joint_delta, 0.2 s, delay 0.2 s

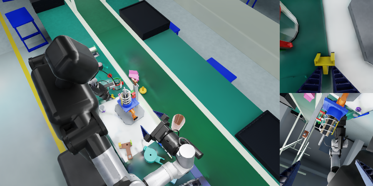R joints -11 -64 1 -87 -137 91 -32, 285 -224 326, 1 94 -34, -87 -16 -47, 103. L joints -11 56 -63 -124 -2 62 19, 242 191 18, 47 -9 -88, -18 -98 0, 18. Camera 26 -536 1228, 29 45 -84, 83 -55 0

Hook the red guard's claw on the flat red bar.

R500500500500500500500501 L515532503430496537494501
